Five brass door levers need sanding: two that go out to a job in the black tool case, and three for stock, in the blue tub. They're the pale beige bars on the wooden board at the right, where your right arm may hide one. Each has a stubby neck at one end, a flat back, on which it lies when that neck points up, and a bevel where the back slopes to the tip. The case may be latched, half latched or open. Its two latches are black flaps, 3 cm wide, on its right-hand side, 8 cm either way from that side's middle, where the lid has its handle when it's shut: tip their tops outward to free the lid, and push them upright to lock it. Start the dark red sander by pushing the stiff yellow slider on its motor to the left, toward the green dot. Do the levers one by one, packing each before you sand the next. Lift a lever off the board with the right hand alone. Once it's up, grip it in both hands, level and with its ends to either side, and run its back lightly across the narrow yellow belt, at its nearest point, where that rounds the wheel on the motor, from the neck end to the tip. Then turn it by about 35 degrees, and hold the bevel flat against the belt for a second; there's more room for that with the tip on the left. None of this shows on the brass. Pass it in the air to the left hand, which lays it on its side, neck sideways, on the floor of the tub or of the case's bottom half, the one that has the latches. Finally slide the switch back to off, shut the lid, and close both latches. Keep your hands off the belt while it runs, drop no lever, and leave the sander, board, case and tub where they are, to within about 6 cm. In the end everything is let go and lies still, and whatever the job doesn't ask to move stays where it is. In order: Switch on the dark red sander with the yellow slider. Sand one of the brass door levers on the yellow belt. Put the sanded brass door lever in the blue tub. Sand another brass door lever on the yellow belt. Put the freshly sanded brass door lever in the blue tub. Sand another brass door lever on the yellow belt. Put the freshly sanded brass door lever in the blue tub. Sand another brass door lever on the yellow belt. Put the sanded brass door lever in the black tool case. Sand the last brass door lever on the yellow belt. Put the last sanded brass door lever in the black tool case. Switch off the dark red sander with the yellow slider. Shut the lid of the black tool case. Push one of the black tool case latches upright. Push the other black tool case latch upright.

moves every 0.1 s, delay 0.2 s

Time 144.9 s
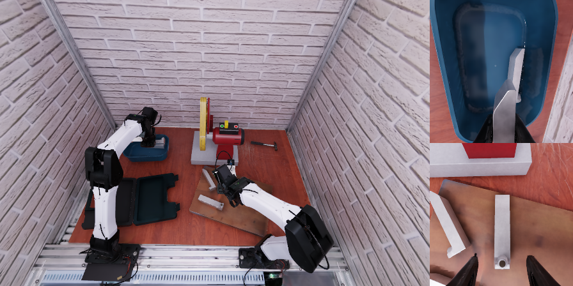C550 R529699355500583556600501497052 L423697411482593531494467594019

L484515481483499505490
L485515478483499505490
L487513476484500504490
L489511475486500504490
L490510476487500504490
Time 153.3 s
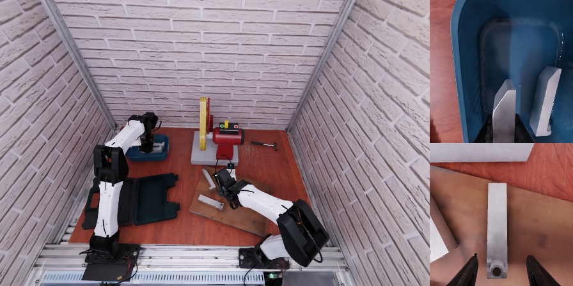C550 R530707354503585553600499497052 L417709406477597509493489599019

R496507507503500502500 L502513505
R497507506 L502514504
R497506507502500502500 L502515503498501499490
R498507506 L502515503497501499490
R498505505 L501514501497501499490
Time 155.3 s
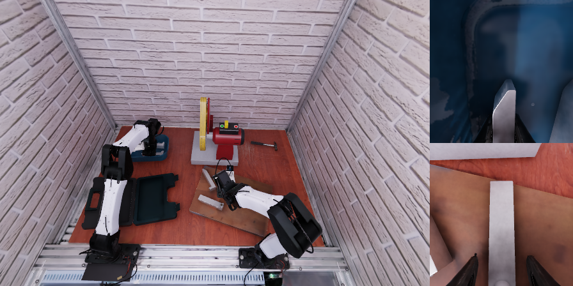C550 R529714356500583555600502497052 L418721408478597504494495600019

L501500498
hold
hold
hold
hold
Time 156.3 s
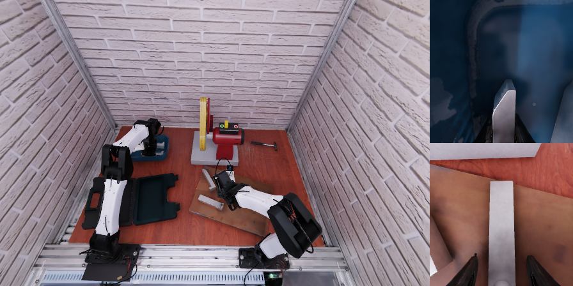C550 R529714356500583555600502497052 L418721407478597503494496600019

hold
hold
hold
hold
hold
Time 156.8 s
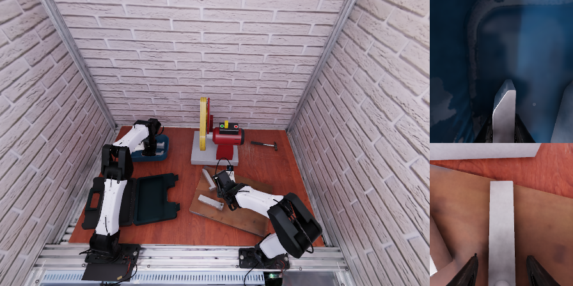C550 R529714356500583555600502497052 L418721407478597503494496600019

hold
hold
hold
hold
hold
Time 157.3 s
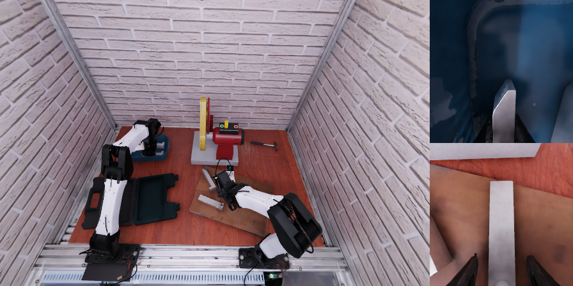C550 R529714356500583555600502497052 L418721407478597503494496600019

hold
hold
hold
hold
hold
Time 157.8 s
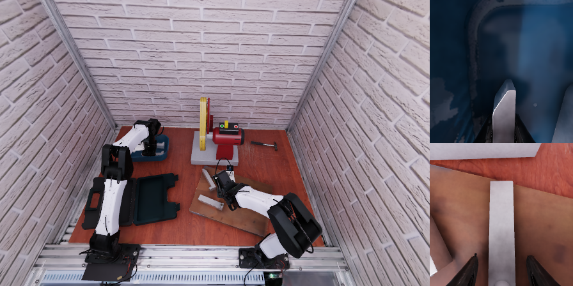C550 R529714356500584555600502497052 L418721407478597503494496600019

hold
hold
hold
hold
hold
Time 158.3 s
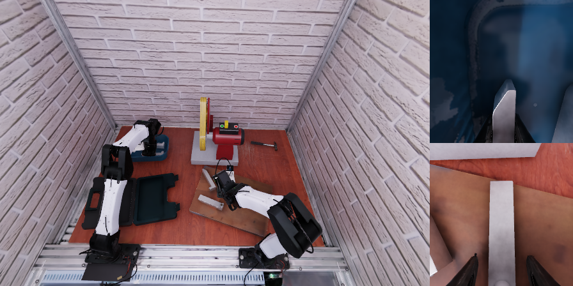C550 R529714356500584555600502497052 L418721407478597503494496600019

hold
hold
hold
hold
hold
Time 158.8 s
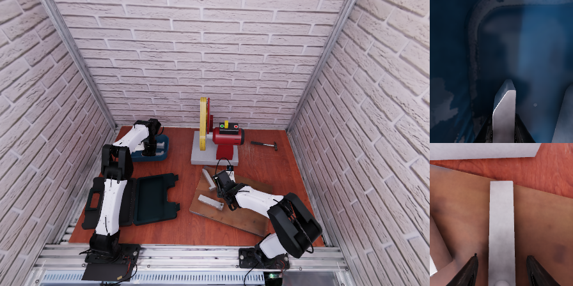C550 R529714356500584555600502497052 L418721407478597503494496600019

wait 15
R499499500501500500460 L500500501500500499514
R499498499501500500460 L501500501500500499514
R499499499501500500467 L501500501500500499512
R500499500501500500475
R501499500501500500475 L501490500502500500500
R500499500501500500475 L501481499504500500500
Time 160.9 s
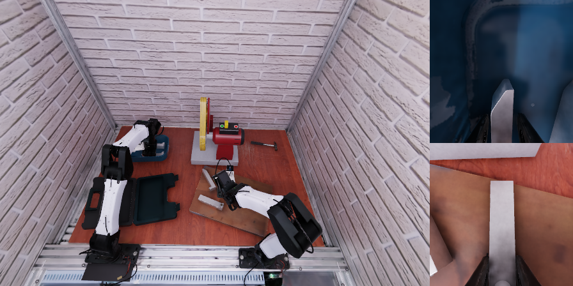C550 R529714356500584555600502497027 L418721407478597503494495600032

L500466499507500500500
L499455499509499500500
L498463501508499501500
R500486501502499499490 L498461499508499502500
R499473502503498498490 L497461496508499503500
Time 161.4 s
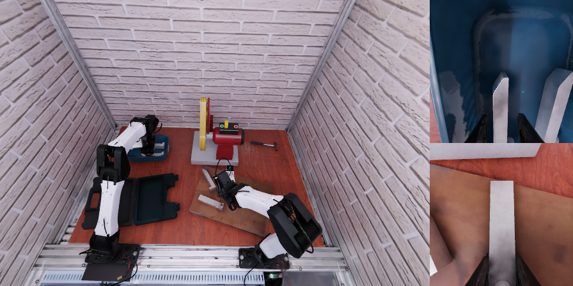C550 R529714356500584555600502497027 L418711407479597510494489599032

R495456504506495494490 L499454493510500502500
R489441509511492492490 L501447492514501502500
R482439514516488489490 L505454490516503500540
R483446514519487487490 L510465490518505498540
R486458512519486484490 L514479491519507497525
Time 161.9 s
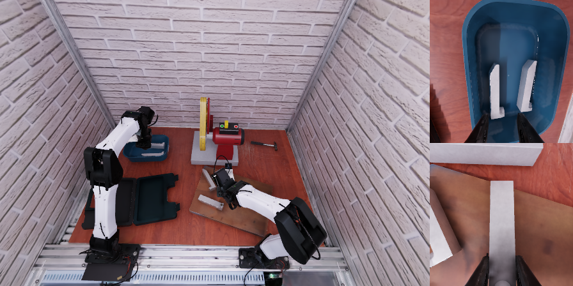C550 R528705356501583556600497503027 L418693405480595523494476597041

R487463512520486483490 L517486495520509496505
R485461515522486484490 L521488498522511494500
R482459517524486486490 L523487501523512493500
R482461517524486486490 L524486501524512492500
R482463515524486486490 L525485502524512492500
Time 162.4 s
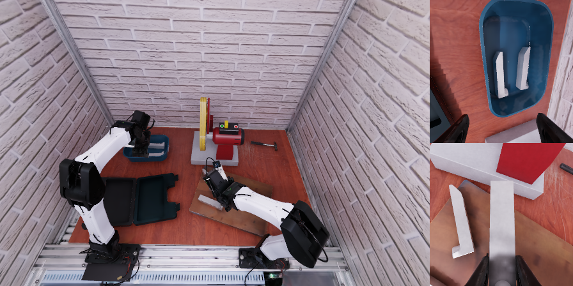C550 R522696358503573569594475522027 L423686395487591540501459591075

R482463515524486487490 L526485502524512492500
R481462515524486488490 L526483502524513492500
R479460515525486489490 L526483501524513492500
R478458514525486489490 L526481500524513491500
R477457514525486490490 L527481499524512491500
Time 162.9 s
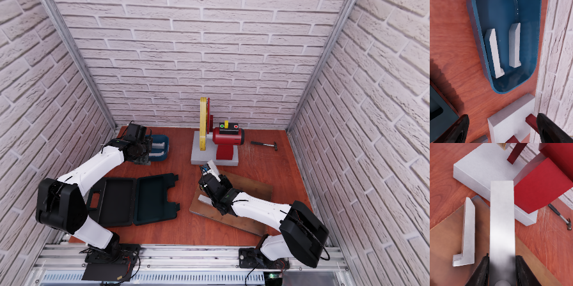C550 R516690361500559581579451536027 L430684388501580560508440580075

R477457513525486490490 L527480498524512491500
R477458513525486490490 L527479497524512491500
R476459513524485490490 L526478497525512491500
R475461513524485490490 L526476496525512491500
R473461513523484491490 L526475495525513491500
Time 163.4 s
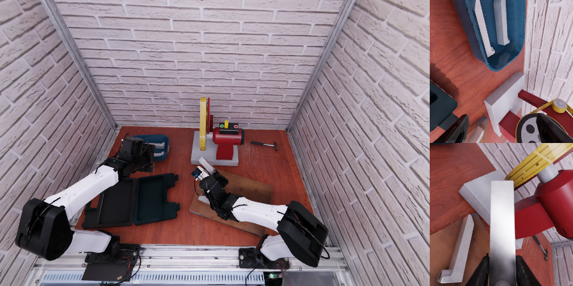C550 R509684364492542590559429538027 L438682382518565574512424564075

R472462513523483492490 L527474494526513491500
R472461513523482492490 L526473493526512491500
R473460514523481492490 L527473492526512491500
R474460515523481492490 L526471492526512491500
R474460516523481492490 L525470491526512490500
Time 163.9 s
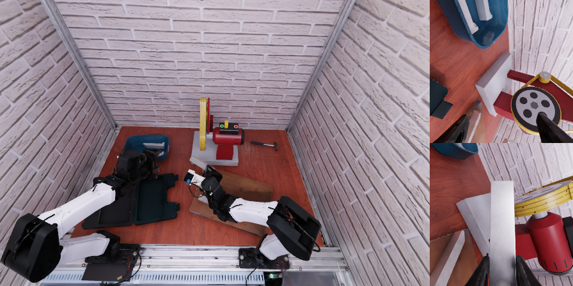C550 R501679367480529594535413534027 L446680376534546582512412545075

R472461516524480492490 L524469489527512490500
R472459518524480493490 L525468487527512490500
R470455519525479494490 L525466486527512489500
R470450519525479495490 L525465490526511490500
R469447518526480497490 L524467495525510490500
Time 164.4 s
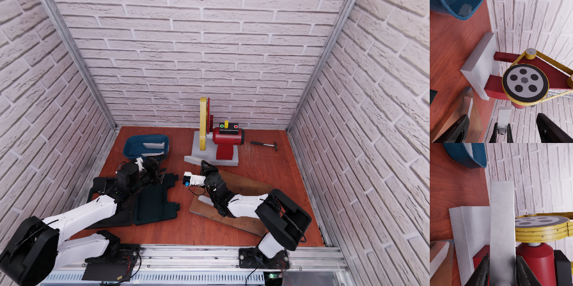C550 R496679373466522591508404526027 L455677370549526583509404525075

R473449513524482499490 L524472503521508492500
R477454509521485501490 L523476509517506493500
R482458505517489503490 L521476514514504494500
R486459503514492506490 L519473517513502495500
R489460503513495508490 L514470515513501495500
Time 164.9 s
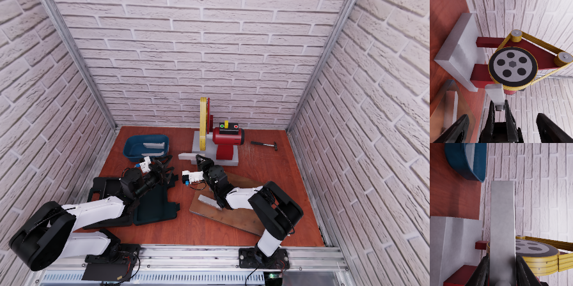C550 R490676378453516587493401514027 L463675369558511581504401510075

R491461503512496509490 L512472513512501496500
R492461503512497509490 L510478513510500496500
R492461503511497509490 L511482513508500497500
R494464503510497509490 L510483512508500497500
R496472502508498507490 L509482511508500497500
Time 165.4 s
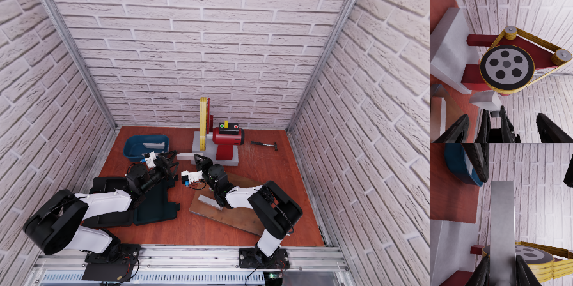C550 R487673378449513585491401510027 L469673374560506580502400506075

R499482501506499505490 L508483511508500497500
R500490500503500503490 L508483511508500497500
R500495500 L507484510508500497500
L506484507508500497500
L504484505507500497500
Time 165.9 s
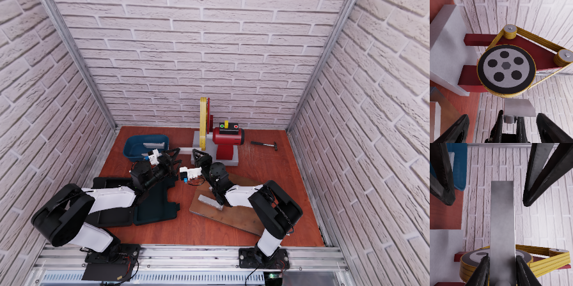C550 R486665379446503584497400502027 L471672377560506579502400506075

L503484504507500497500
L503484504507500497500
L503484504507500497500
L503485504507500497500
L502486503507500498500
